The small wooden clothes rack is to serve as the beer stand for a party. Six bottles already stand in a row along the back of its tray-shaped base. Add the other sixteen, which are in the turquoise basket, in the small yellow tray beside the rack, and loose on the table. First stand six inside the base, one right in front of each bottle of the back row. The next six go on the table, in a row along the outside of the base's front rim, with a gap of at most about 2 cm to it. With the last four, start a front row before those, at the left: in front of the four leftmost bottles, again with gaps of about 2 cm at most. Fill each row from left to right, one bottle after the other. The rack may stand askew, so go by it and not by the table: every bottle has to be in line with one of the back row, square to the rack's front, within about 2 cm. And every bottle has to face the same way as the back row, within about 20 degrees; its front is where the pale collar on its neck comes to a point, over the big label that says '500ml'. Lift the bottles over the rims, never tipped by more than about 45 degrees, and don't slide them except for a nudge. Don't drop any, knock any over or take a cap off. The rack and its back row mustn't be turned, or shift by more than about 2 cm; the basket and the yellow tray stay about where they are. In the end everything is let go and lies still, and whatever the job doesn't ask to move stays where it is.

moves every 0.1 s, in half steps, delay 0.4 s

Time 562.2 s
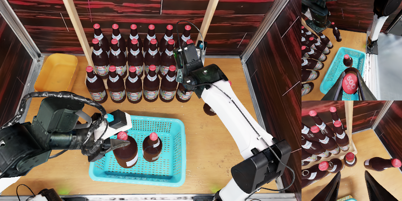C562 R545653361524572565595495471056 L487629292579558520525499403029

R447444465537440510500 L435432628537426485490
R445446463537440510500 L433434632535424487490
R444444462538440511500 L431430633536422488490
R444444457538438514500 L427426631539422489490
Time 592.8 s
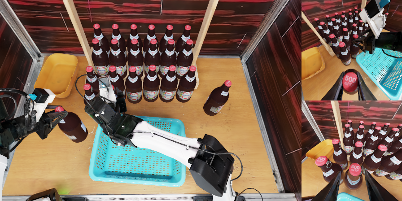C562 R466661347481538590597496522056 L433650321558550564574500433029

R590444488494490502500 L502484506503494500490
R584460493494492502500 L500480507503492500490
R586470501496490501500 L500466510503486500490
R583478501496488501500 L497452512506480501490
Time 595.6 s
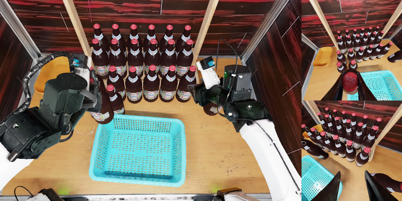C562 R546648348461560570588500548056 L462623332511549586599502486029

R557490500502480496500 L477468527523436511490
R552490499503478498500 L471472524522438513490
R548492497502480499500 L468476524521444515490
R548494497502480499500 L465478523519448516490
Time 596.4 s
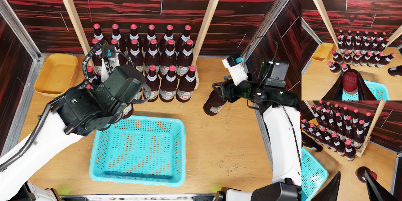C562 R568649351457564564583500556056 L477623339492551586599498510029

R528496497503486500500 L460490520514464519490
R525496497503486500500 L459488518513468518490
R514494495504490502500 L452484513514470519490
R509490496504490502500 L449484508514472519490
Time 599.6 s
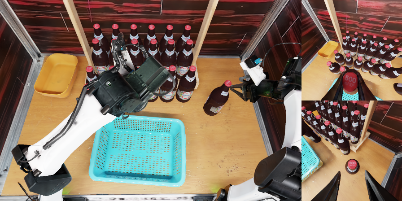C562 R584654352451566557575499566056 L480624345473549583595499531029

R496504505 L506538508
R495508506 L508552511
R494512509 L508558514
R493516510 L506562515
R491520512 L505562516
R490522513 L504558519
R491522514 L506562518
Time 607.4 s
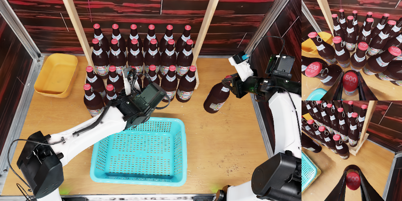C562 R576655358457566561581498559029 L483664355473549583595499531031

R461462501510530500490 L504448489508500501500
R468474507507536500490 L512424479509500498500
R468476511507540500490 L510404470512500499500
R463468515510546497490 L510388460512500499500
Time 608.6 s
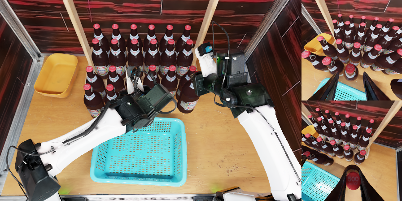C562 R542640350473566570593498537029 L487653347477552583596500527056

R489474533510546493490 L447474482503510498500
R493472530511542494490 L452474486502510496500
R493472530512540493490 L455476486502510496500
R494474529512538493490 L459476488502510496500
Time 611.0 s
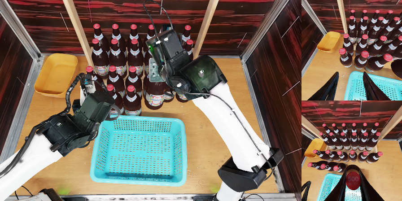C562 R511625349488569571599506512029 L456650333486558580599502515056

R521494522513514490490 L500488503
R519494519510512493490 L500492503
R515494514508510494490 L500494503
R513494508505508494490 L500494503
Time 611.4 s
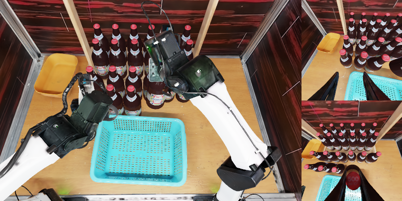C562 R512626350491569572600503508029 L455648333488556582599501514056

R511496504504504495490 L500494503
R507498502 L498494501
hold
hold
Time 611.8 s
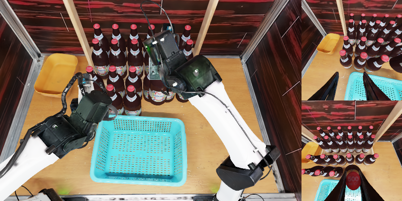C562 R513625353496566575600501504029 L455647333488556582599501513056

hold
hold
R500506497
R500514497
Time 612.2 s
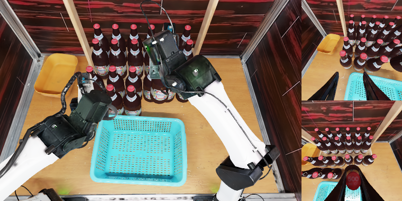C562 R514625353498565576600500502029 L455647333488555583599501514056

R498528497
R500532493
R499530486
R498522484509500508490
R497516482513500510490
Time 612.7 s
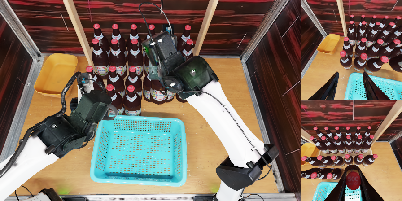C562 R514628354499566575600498502029 L455647333488555583599501514056

R494514485513500510490
R493514490513500510490
R494514492513502510490
R497512492511502512490
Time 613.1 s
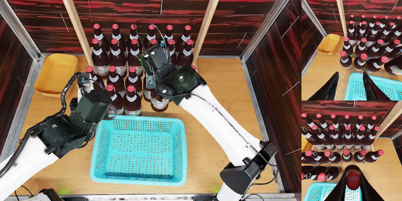C562 R513642354502570572600494503029 L455646333488555583599501514056

R498510491510502510490
R496504491510502510490
R496502491512502509490
R494498495512502509490
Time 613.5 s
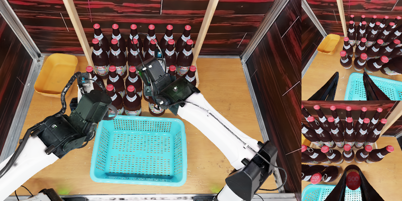C562 R511652353500569572600495504029 L455646333488555583599501514056

R493496498510502510490
R496492501509502508490
R495492504509502508490
R496490501508502507490
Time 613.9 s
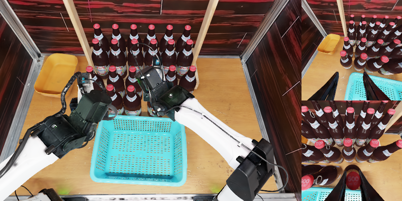C562 R510659353500569573600495504029 L455647333488555583599501514056

R497494500505502504490
R499498498
R499502498
R498508497
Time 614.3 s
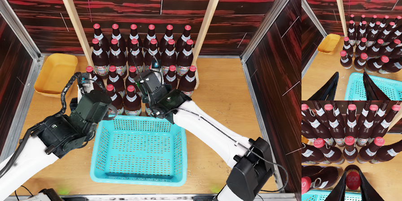C562 R509663354499567574600498504029 L455647333488555583599501514056

R498512497
R498512497
R496512498
R498510497
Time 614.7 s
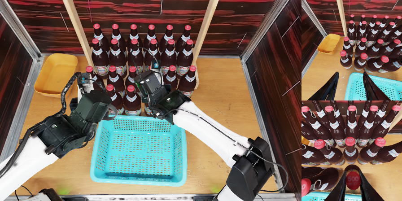C562 R508663354498566575600499504029 L455647333488555583599501514056

R499510496
R498510494
R498510494
R498512494
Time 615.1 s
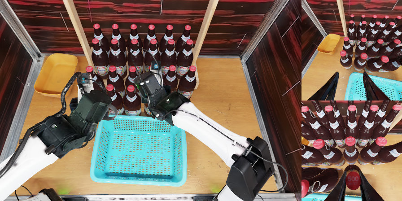C562 R508664355498565576600499503029 L455647333488555583599501514056

R499510496
R499510496
R501510494
R499510496
R499510496496500501529
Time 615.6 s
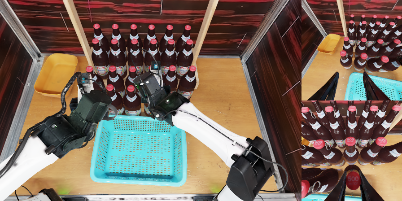C562 R508664355498564577600499503029 L455647333488555583599501514056

R499510496496500501529
R501512494496498501525
R507530482486496491500
R511540477482494486500
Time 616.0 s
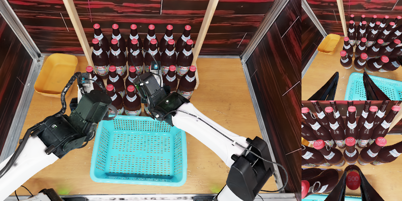C562 R508664355499564577600499502030 L455647333488555583599501514056

R511544477480494487500
R510528473482494486500
R510512470485496486500
R511488464489496488500
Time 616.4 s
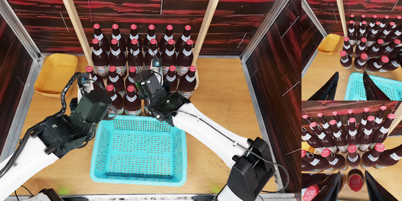C562 R507660357497558581600505500056 L455647333488555583599501514056

R509464461494498492500
R511446462496498495500
R513442463
R517454465495500494500
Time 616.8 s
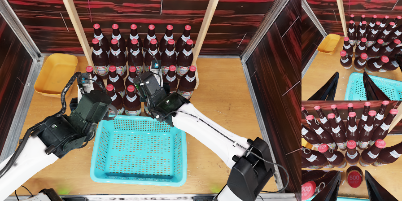C562 R507662355497562578600502502056 L455647333488555583599501514056

R518468467493498490500
R518478467492498489500
R516480468492498489500
R516478468493500490500
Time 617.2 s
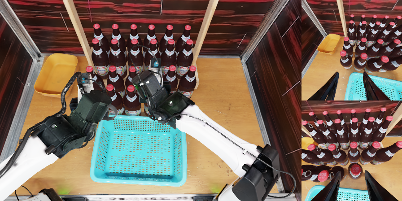C562 R506653350494561579600503505056 L455647333488555583599501514056

R516478468494502492500
R517480470497504492500
R520482473497506492500
R519486476497508492500
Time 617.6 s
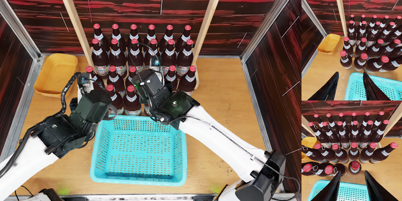C562 R506649347494562578600502506056 L455647333488555583599501514056

R519486481497508492500
R519490481497508492500
R518492484497508492500
R519498489497506492500
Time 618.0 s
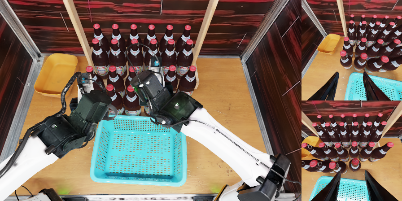C562 R506644343493563578600502507056 L455647333488555583599501514056

R518500491497506492500
R518502494497504492500
R515502494497504492500
R514500495498504494500
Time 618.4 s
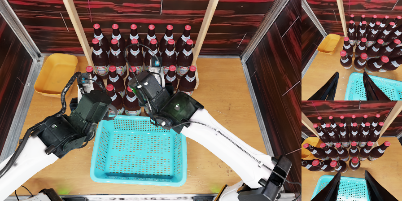C562 R506642341495563578600502505056 L455647333488555583599501514056

R514500495498504494500
R512500496498502494500
R508502497
R506502498
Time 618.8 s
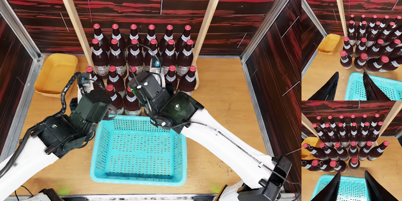C562 R507642340496563578600501504056 L455647333488555583599501514056

hold
hold
hold
hold
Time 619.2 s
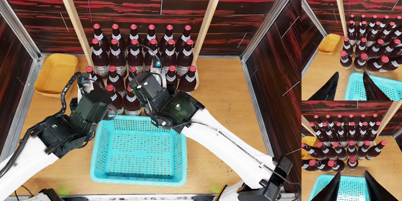C562 R508642340498564577600499503056 L455647333488555583599501514056

hold
hold
hold
hold
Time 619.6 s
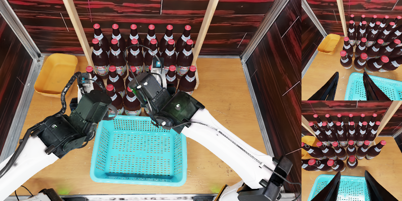C562 R508642340499564577600499503056 L455647333488555583599501514056

hold
hold
hold
hold
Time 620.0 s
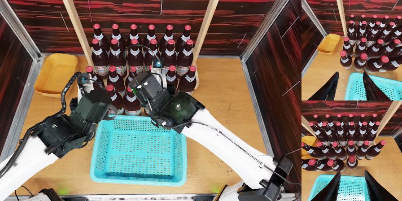C562 R508642340498564577600499503056 L455647333488555583599501514056

hold
hold
hold
hold
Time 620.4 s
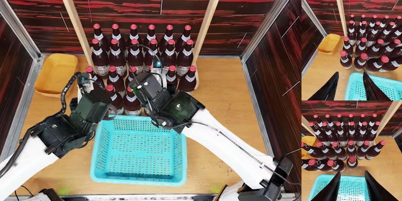C562 R508642340498564577600499503056 L455647333488555583599501514056

done
